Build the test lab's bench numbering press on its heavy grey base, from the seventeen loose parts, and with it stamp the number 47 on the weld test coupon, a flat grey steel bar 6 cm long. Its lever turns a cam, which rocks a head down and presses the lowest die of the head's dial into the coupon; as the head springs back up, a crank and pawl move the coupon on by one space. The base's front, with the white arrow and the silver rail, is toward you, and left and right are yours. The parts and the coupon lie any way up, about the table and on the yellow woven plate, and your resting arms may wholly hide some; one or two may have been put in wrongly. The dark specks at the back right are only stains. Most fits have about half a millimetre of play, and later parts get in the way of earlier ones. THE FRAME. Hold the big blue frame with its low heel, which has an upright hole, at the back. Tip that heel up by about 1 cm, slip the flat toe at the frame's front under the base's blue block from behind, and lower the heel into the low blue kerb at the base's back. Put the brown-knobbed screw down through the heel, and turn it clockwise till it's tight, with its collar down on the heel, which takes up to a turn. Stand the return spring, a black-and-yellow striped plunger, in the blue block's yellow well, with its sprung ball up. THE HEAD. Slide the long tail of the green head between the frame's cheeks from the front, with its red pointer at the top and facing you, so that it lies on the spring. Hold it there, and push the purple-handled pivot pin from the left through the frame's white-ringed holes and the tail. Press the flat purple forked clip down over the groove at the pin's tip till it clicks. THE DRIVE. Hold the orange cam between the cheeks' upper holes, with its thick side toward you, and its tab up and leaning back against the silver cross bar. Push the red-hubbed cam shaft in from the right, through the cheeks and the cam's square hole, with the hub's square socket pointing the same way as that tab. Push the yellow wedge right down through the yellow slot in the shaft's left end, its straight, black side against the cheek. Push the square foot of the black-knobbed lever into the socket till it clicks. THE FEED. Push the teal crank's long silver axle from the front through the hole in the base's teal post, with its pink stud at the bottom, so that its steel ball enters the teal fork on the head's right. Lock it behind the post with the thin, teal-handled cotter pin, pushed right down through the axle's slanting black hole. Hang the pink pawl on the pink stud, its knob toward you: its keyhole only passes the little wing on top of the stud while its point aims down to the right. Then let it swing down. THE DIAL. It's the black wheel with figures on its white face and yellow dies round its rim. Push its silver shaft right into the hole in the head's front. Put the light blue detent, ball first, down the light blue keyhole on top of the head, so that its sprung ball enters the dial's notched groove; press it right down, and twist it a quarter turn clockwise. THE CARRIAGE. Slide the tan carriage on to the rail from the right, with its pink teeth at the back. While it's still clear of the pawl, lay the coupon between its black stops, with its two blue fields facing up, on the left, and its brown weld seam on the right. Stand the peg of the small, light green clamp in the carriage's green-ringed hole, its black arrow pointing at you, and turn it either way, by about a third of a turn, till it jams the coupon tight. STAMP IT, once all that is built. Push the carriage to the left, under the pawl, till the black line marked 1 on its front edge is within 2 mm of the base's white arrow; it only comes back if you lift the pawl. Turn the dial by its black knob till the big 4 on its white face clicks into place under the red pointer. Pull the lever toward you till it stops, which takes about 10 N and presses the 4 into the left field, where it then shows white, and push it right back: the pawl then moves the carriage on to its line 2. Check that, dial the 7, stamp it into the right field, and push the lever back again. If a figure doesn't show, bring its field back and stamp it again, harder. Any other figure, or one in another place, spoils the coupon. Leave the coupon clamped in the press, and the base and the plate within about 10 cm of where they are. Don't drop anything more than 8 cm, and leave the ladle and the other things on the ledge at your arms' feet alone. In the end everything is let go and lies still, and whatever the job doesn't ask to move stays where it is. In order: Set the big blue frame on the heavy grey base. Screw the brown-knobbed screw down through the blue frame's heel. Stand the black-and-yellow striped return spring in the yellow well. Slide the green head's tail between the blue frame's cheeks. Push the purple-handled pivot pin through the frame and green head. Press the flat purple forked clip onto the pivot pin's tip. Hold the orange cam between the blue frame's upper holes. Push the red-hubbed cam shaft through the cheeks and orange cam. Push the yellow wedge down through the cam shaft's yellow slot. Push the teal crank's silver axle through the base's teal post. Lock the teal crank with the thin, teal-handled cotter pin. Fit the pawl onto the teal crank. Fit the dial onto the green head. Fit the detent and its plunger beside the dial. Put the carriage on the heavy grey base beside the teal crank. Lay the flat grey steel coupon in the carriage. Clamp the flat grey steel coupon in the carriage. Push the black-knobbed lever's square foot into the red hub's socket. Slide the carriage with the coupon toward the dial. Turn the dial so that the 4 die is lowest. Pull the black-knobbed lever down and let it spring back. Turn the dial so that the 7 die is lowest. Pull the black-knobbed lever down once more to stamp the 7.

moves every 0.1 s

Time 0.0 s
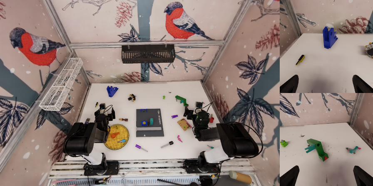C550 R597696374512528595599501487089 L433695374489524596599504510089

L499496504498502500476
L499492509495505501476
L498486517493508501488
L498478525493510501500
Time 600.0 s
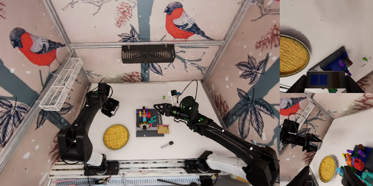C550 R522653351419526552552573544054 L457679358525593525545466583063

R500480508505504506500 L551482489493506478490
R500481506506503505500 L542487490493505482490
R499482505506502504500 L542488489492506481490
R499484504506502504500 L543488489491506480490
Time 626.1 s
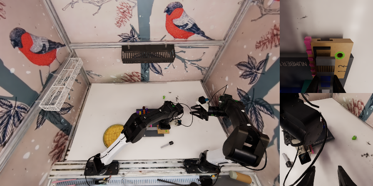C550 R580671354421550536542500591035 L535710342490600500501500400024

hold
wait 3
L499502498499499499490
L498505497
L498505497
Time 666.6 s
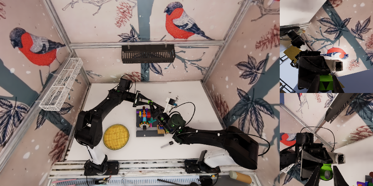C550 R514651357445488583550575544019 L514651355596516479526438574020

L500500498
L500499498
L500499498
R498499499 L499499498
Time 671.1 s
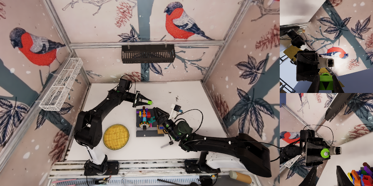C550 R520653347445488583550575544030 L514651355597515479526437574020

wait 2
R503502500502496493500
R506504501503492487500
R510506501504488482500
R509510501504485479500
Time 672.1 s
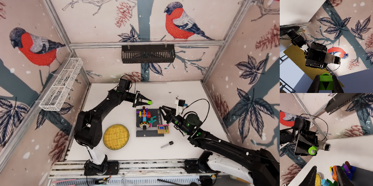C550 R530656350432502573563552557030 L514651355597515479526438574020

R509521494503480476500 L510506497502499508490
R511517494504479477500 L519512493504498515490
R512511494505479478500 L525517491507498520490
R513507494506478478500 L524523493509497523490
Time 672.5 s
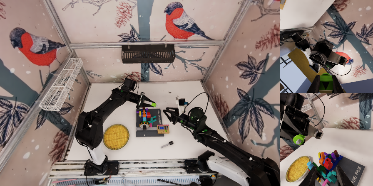C550 R538664352425519564566536566030 L521653351594528479534439571020

R514507494506478479500 L519530496510496525490
R515509493505478479500 L515533499511496526490
R515513493503479479500 L513536500512497527490
R515515493502479480500 L511538501512498527490
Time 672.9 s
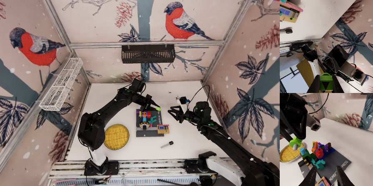C550 R545666353423533554561517577030 L527659347585551485547441565020

R515515493501480481500 L509540502513499527490
R516515493501481482500 L507540502514500527490
R518516492501482483500 L505539502515501526490
R521516493501483485500 L504538502515502525490
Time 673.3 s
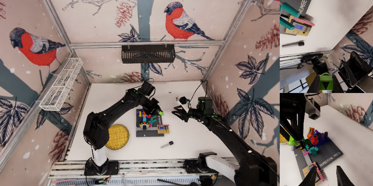C550 R552670354424547545553503585030 L531668345570571491562446557020

R527519494499486490500 L502534503515502523490
R531520495498489496500 L500531505514502521490
R532519495498492500500 L499527506513502519490
R517509493498492503500 L500527506514503519490
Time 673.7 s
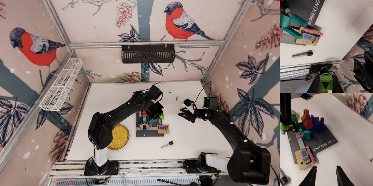C550 R565679355428555542549498587030 L533675343555584499574453548020

R503499493499492505500 L502529505516505521490
R494492494500493506500 L503531503517506522490
R493491496499495506500 L503531503518506523490
R494492497497497506500 L502531504519506523490
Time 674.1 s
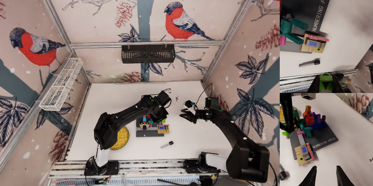C550 R566679354426555540545496589030 L535683340539592508585461536020

R495492497497498506500 L501529505520506523490
R496494498497498506500 L502528505520507522490
R496497498497499504500 L502527506520507522490
R498499499498499503500 L504526506521508522490
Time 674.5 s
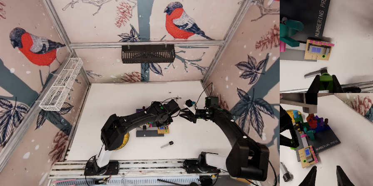C550 R564678353423552537543500590030 L538690338523595521593472523020

L504525505522508522490
L506524504522508521490
L506523503523508521490
L502516507518506516490
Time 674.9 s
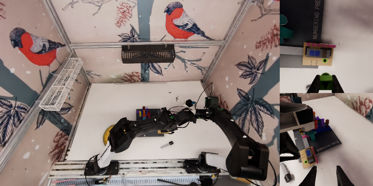C550 R564677353422551536543501590030 L542696334510593536598486509020

L501515508516505515490
L501513509515504513490
L503514509515504512490
L500514507512503511490
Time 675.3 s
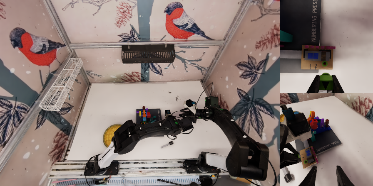C550 R564677353422551536543501590030 L544700334504589545600493504020

L499513507509502508490
L498512510507501506490
L497513511506500505490
L496517510505500506490
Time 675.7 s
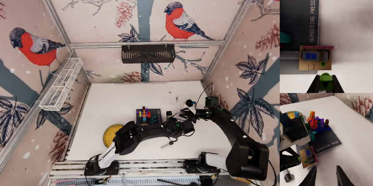C550 R564677353422551536543501590030 L545700334504588548600494502020

L495520509504500506490
L493522508504500507490
L492519508504500507490
L492517507504500507490
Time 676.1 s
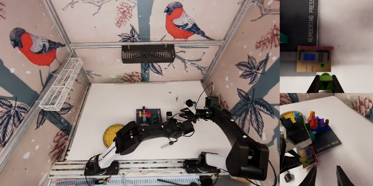C550 R564677353422551536543501590030 L546702334504587549600494502020

L493514508504500506490
L492514507503500507490
L492514507503500507490
L492514507503500507490
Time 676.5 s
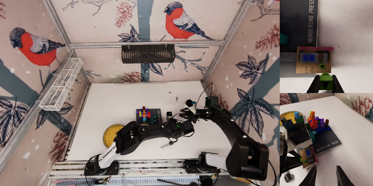C550 R564677353422551536543501590030 L545703335503587549600495502020

L493512506503500506490
L494507504502501504490
L497502502
hold
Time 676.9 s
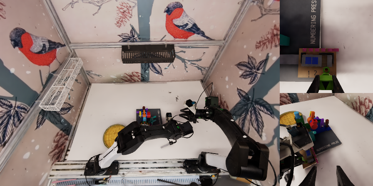C550 R564677353422551536543501590030 L544706335499586551600500501020

L501498501
L501498500
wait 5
L500501502499499500490
L500503504498499500490
L500504505497499499490
L501506504497499499490
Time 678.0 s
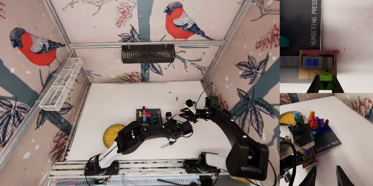C550 R564677353422551536543501590030 L543706336499586551600500502020

L502507502
L503507499497501499490
L503507498497501500490
L503507497497501500490
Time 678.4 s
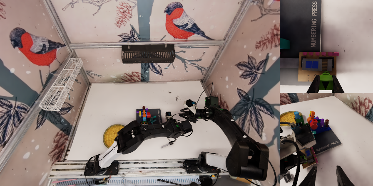C550 R564677353422551536543501590030 L543706337500586552600499502020

L502508497497501500490
L502507497497500500490
L502506497
L501504498
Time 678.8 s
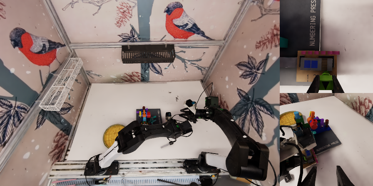C550 R564677353422551536543501590030 L544708337499587550600500502020

hold
L501498500
L501498501
L501497501
L501497501
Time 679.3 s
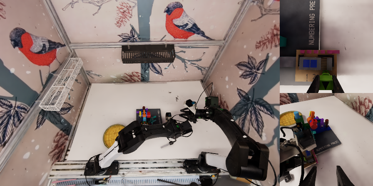C550 R564677353422552536543501590030 L544708336500587549600500502020

L500498501
hold
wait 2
L499502500500500500507
L498504499
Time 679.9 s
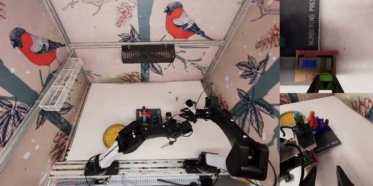C550 R564677353422552536543501590030 L544708337500587549600499502021

L498507499
L498509499499500501500
L497512499
L497513498
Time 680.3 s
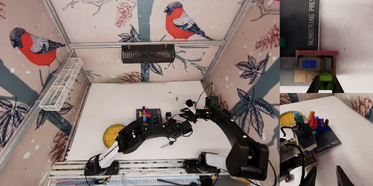C550 R564677353422552536543501590030 L544708337500587549600499502021

L497513498
L497512498
L498511498
L498510498
L498510498
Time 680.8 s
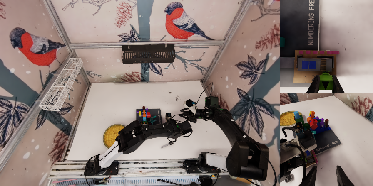C550 R564677353422552536543501590030 L544709337500587549600499502021

L498510498
L498508498
L499505498
L499502499
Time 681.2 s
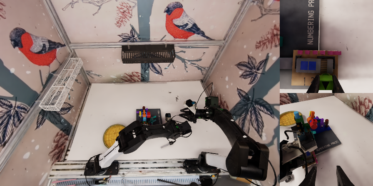C550 R564677353422552536543501590030 L544711337499587549600500502021

hold
L499501499
L499501499
L499501499
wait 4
L499501499500500500490
L499500500
L499500500500500500514
L499500500500500500512
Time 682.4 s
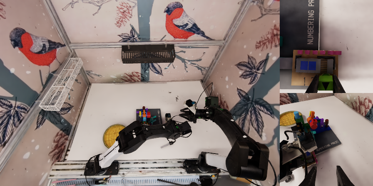C550 R564677353422552536543501590030 L544711337499587549600500502023

L500499500500500500509
L503495502
L503494502
L504494502
R498502499495506497500 L503488499
R496505498491511494500 L504481495
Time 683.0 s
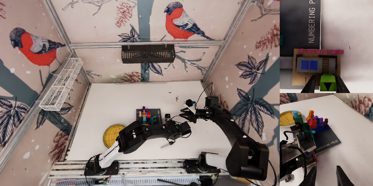C550 R564678353424554537545502589030 L543712336498588548600501502032

R494507496487515492500 L502476492
R493508494486518491500 L501472490
R495511494485520491500 L492463492503505498500
R496513494485520492500 L485453497505510496500
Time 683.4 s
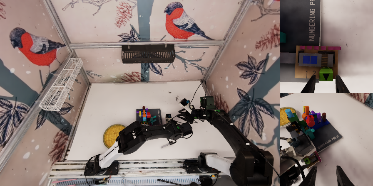C550 R560679352434564539556507583030 L542709334499588548600501501032

R499514495486519493500 L479447502507512495500
R499514494487518493500 L477444506509515494500
R499514493488517493500 L475449510509515494500
R497512492488516493500 L471455512510516495500
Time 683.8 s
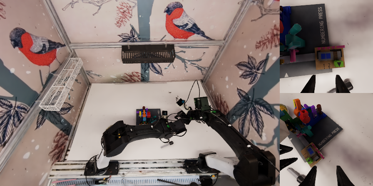C550 R558682350444573539567512573030 L533695334508585551599497488032

R500509493491514495500 L481465510508513496500
R500508494492514495500 L482467509508513495500
R499507495492514495500 L480468508508514494500
R495507493491514494500 L470467509508515495500
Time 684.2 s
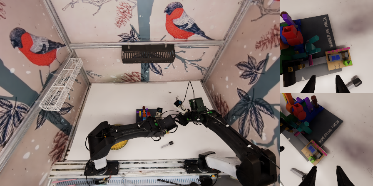C550 R556685347452580537575515565030 L524689336515583554597497478032

R498505495493512495500 L479468508507512494500
R498505497493513495500 L482467508508513493500
R498507497492514495500 L479472507508515494500
R494508495491514494500 L469473508508516495500
